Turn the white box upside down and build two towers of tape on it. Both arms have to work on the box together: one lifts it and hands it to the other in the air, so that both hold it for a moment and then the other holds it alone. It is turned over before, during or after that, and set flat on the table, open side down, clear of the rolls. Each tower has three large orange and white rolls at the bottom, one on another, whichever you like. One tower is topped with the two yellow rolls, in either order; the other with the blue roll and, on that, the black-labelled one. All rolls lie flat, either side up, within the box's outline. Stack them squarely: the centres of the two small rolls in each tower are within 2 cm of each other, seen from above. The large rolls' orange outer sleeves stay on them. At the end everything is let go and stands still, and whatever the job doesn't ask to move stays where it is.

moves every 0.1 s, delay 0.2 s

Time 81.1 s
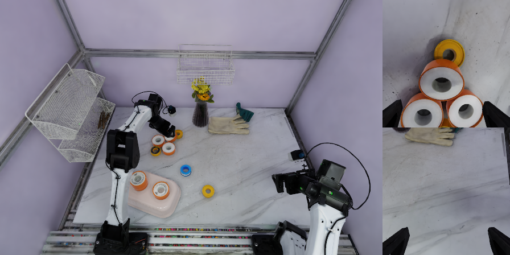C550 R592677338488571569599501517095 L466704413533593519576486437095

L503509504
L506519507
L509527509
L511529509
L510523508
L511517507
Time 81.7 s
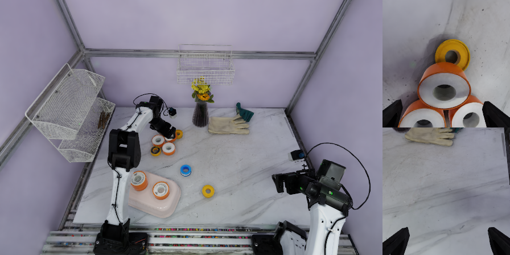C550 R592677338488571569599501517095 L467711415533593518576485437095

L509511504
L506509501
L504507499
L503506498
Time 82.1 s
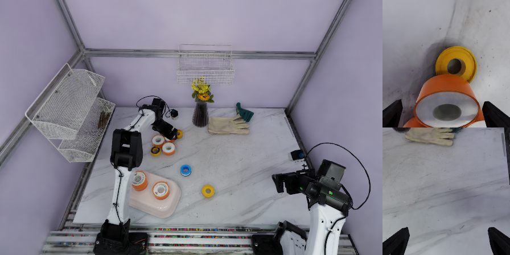C550 R592677338488571569599501517095 L469714417533592520576487436095

L503506497
L503506496
L503505497
L502502498
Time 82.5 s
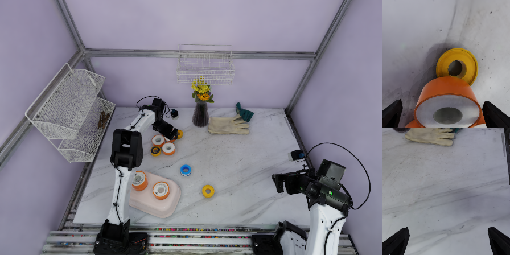C550 R592677338488571569599501517095 L469715417533592519576486436095

hold
hold
L498499501
L498498501
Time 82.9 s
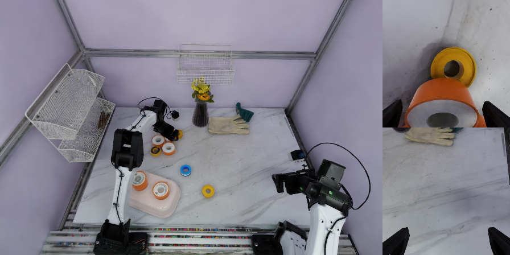C550 R592677338488571569599501517095 L470716416533592519576485437095

L498498501
L499498501
L499498501
L499498501
L499498501
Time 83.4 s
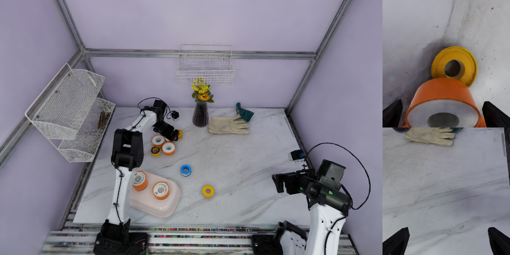C550 R592677338488571569599501517095 L470716416533593519576486437095

L500498501
L500498501
L500498500
L500498501
L500498500
L500498501
hold
L500498500
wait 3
L500499500500500500464
L500499500500500500464
L500499500500500500481
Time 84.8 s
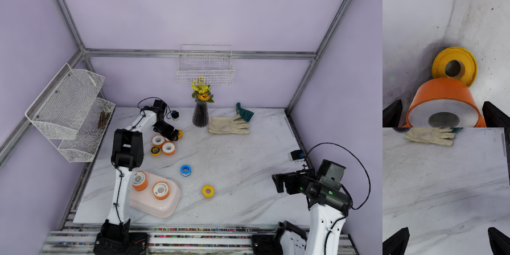C550 R592677338488571569599501517095 L470716416533593519576486437073

L500499500500500500492
L500499500500500500492
L500499500500500500492
L501488502
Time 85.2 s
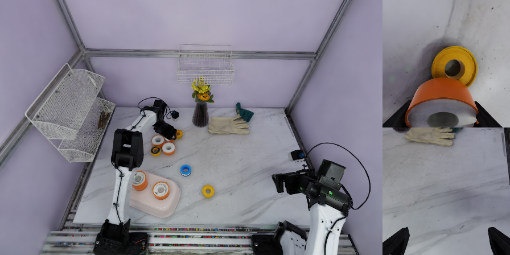C550 R592677338488571569599501517095 L470716416533593519576486437067

L502478504
L504458502500500502490
L505450495497500503490
L504460465492500506490
L503476436487500509490
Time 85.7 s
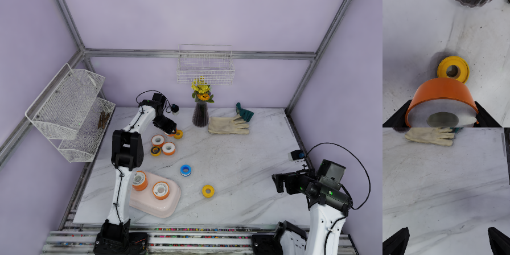C550 R592677338488571569599501517095 L470700420532591525576490436067

L499494410483500511490
L497486411490500510490
L496478419497499509490
L496477426501498508490
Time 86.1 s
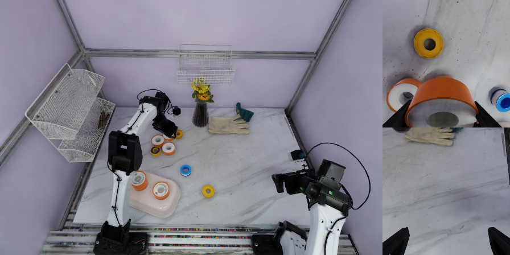C550 R592677338488571569599501517095 L471697396523597508576487437067

L497483428501498508490
L497489426499498509490
L496492425497497509490
L494492423496497510490
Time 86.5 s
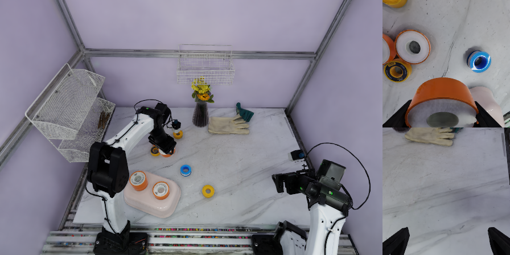C550 R592677338488571569599501517095 L470690370515599506576493436067

L492492421495496510490
L491493420495496510490
L490496432495496509490
L489498445495495509490
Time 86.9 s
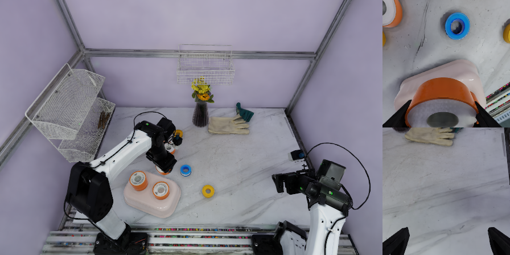C550 R592677338488571569599501517095 L471686346508600504576497435067

L489501467496495507490
L490504482497495506490
L491505491497496504490
L493505493498498503490
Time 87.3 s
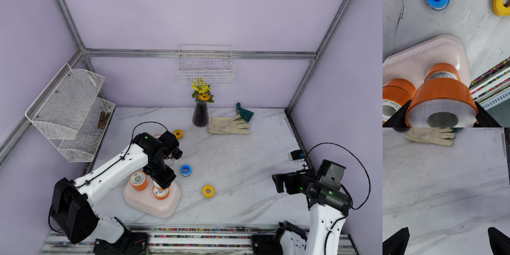C550 R592677338488571569599501517095 L469684334503600502577499436067

L494504494498499503490
L494504494498499503490
L495503495
L496502496
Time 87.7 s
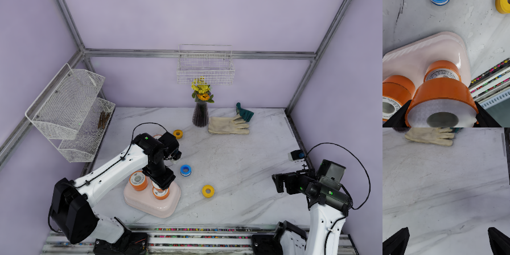C550 R592677338488571569599501517095 L469685333502600501578499437067

L498501498
hold
hold
hold
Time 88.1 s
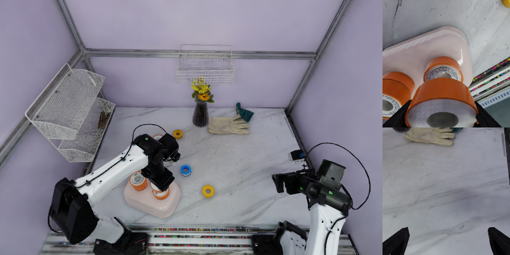C550 R592677338488571569599501517095 L468685332500600500578500438067

L499507500
L499514500
L499517500
L501512504
L503509506503500498490
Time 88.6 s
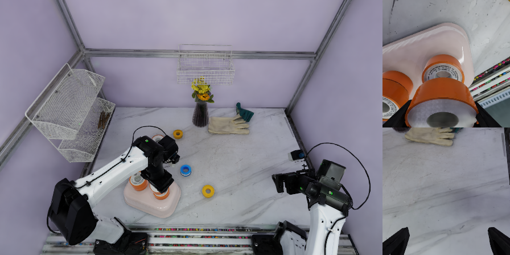C550 R592677338488571569599501517095 L466689330498600498578500438067

L503508507503500498490
L503509506503500498490
L503509506
L503509506
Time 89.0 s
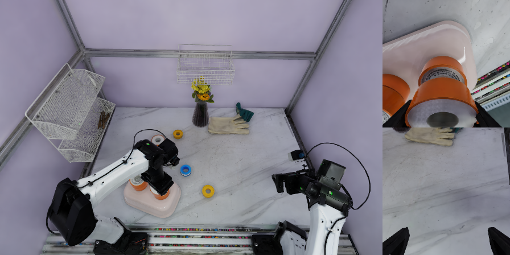C550 R592677338488571569599501517095 L466692330499600498578500438067

L502508506
L502506506
L503503505
L503501505
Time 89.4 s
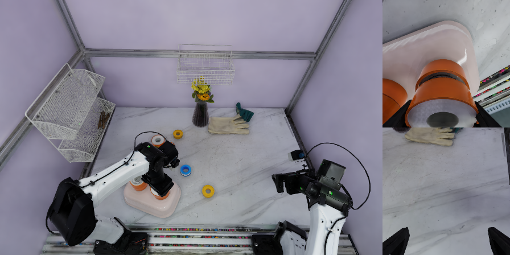C550 R592677338488571569599501517095 L466695330499600499578500438067

L502501505
L501501504
L501501504
L501500503
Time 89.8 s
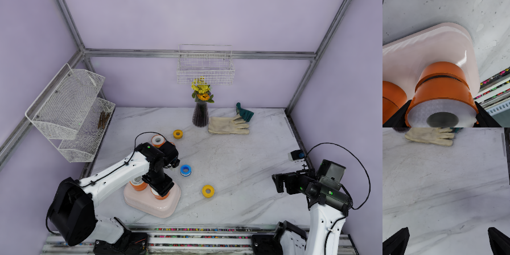C550 R592677338488571569599501517095 L467695331500600500578500438067

L501500502
hold
hold
hold
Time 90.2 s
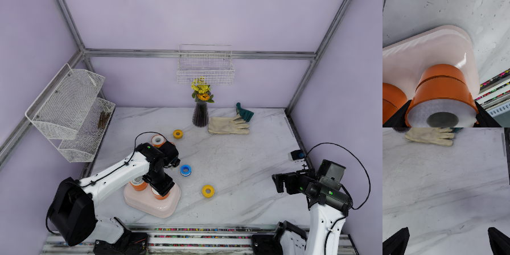C550 R592677338488571569599501517095 L467695331500600500578500438067

hold
L500500500499500500530
L500500500499500500530
L500500500499500500520
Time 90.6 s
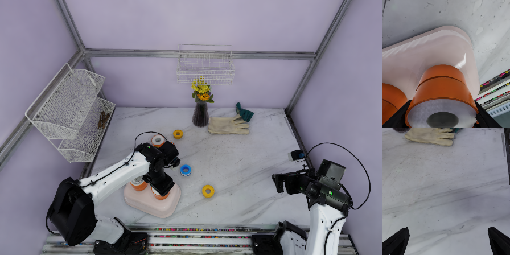C550 R592677338488571569599501517095 L467695331500600501578500438076

hold
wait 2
L500489499
L500479500
L500459506501495500500
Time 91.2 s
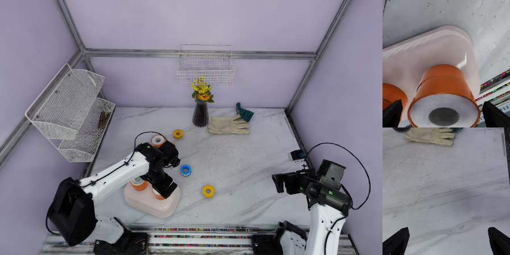C550 R592677338488571569599501517095 L467694331500600500578500438095

L498445511502490500500
L492462531502482500500
L485487547501476502500
L481516559499473503500
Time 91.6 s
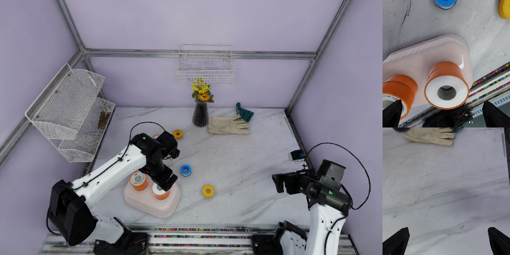C550 R592677338488571569599501517095 L468678337505600507582500443095

L484527565501473502500
L488528571506473500500
L491525577510472499500
L491525580511471499500
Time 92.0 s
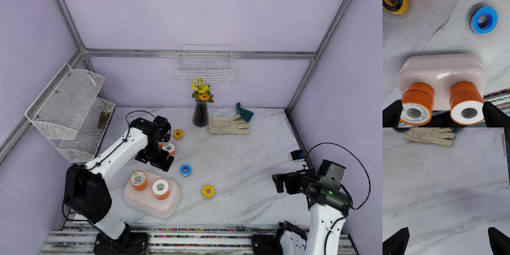C550 R592677338488571569599501517095 L461686355499600503595502468095

L491525582511471499500
L490527581510470499500
L489527580510470500500
L488527577509470500500
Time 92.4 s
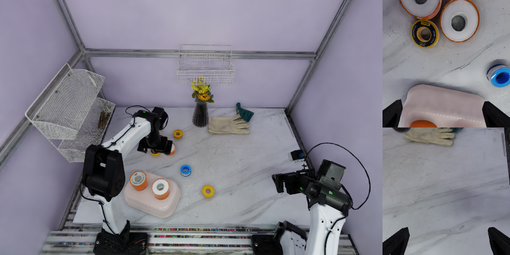C550 R592677338488571569599501517095 L458695378498599510600502496095

L488527573509471500500
L489522559507475500500
L491519545505480501500
L495511526503486501500
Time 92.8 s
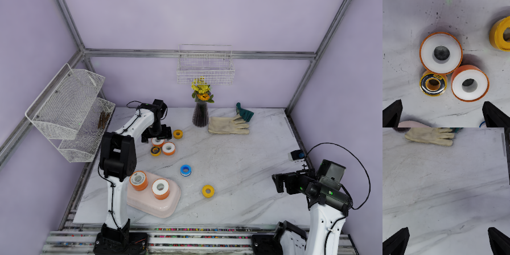C550 R592677338488571569599501517095 L455703401496599517597500523095

L497507513502491501500
L498506503500495501500
L498505502500496502500
L498505502500497502500
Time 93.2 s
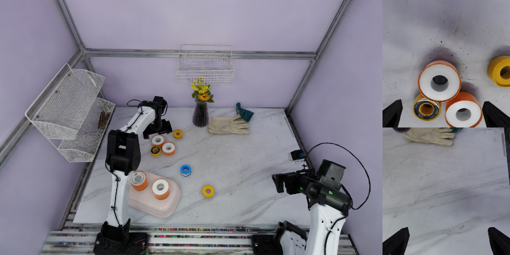C550 R592677338488571569599501517095 L454705407495598519595499532095

L498506502500497502500
L499505502
L500505501
L500504501
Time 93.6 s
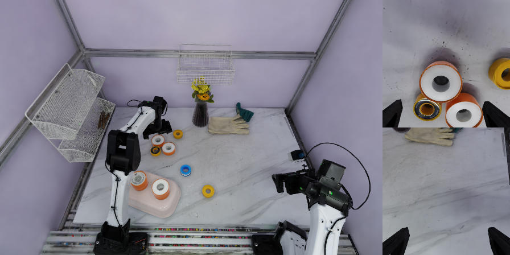C550 R592677338488571569599501517095 L453705407493598519594500534095

hold
hold
hold
hold
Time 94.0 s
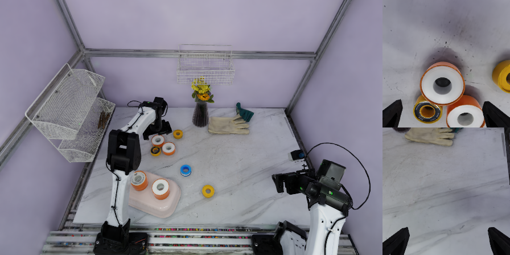C550 R592677338488571569599501517095 L453706407492598519594501535095

L499510502
L497520504
L497529504
L497537502
L497534501
L497526502
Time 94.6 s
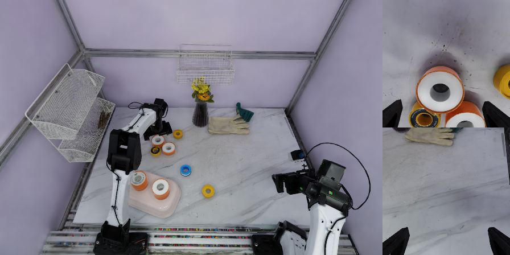C550 R592677338488571569599501517095 L453712408492598519594501535095

L498515502
L498508501
L497506500
L497506498
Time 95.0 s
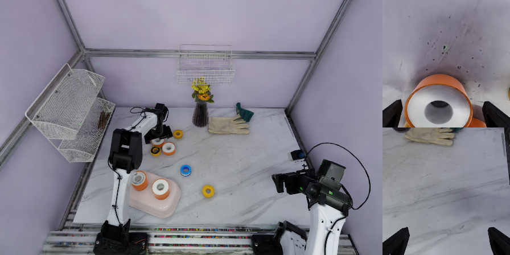C550 R592677338488571569599501517095 L453717409492598520593500536095

L497506496
L497506496
L498505496
L499502498
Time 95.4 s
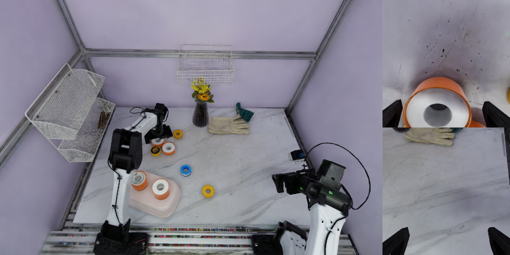C550 R592677338488571569599501517095 L453718409492598519593500536095

hold
hold
hold
L500500500500501499464
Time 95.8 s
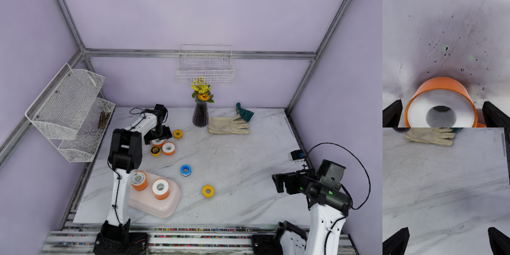C550 R592677338488571569599501517095 L452718409492598519594501535095

L501500500500500499464
L501499500500500499481
L501499500500500499491
L501499500500500499492
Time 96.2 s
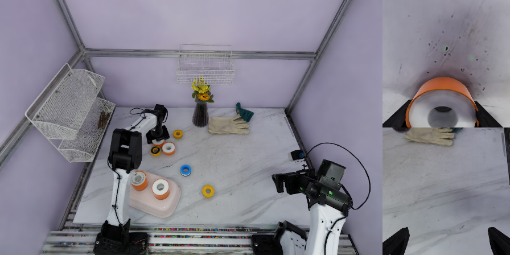C550 R592677338488571569599501517095 L452719409492598519594501535067

L501499500500500499492
L500489501
L499478503
L497454503
L496434504
L493429480500502501490
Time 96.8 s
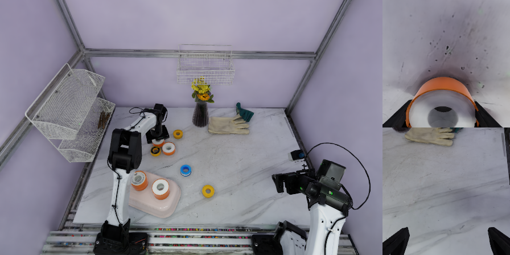C550 R592677338488571569599501517095 L452714409493598518594500535067

L491433454498502501490
L490450424495503502490
L490452416
L492457417503503500490
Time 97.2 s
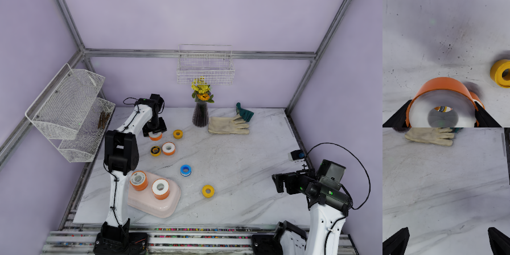C550 R592677338488571569599501517095 L449698400493598516594501534067

L494461423506502500490
L495466427507503499490
L497470427506503500490
L496472427505502500490
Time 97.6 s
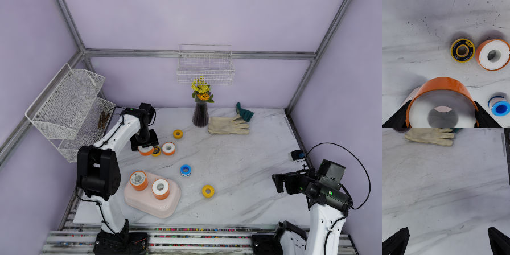C550 R592677338488571569599501517095 L445688371493599515595502532067

L496474427504502500490
L495479437
L495484448
L496491469
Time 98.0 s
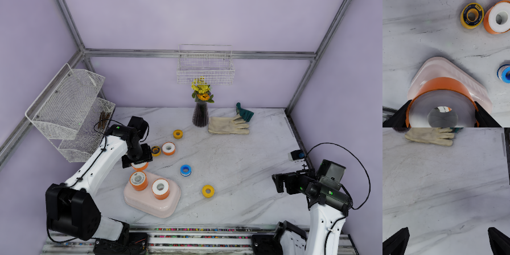C550 R592677338488571569599501517095 L443680348495598520596499529067

L497496483
L498498493
L499497496
L499497497
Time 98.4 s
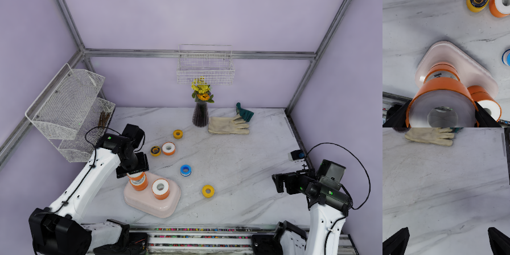C550 R592677338488571569599501517095 L442678341495598519596499529067

L499497497
L498497498
L498497498
L498497499
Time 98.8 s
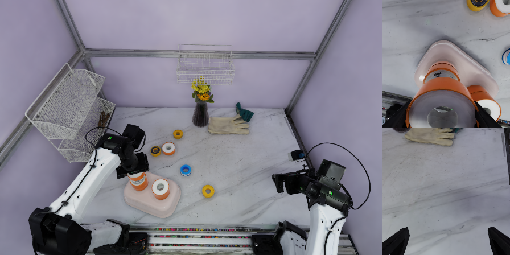C550 R592677338488571569599501517095 L443678341495598519596500529067

L499498500
hold
hold
hold
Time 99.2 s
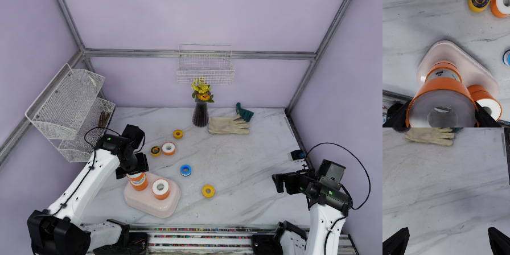C550 R592677338488571569599501517095 L442678341494598520595500530067

hold
L500508500
L499515500
L499518500
L500511503
L500508506503501499490
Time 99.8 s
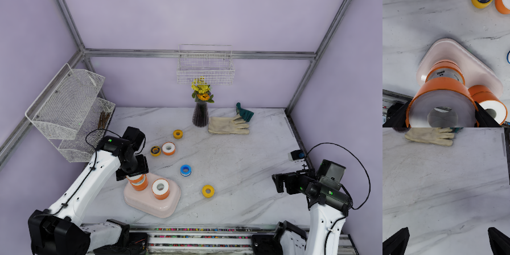C550 R592677338488571569599501517095 L442682339493598517595502530067

L501507506503501499490
L500509504
L501509504
L501508504
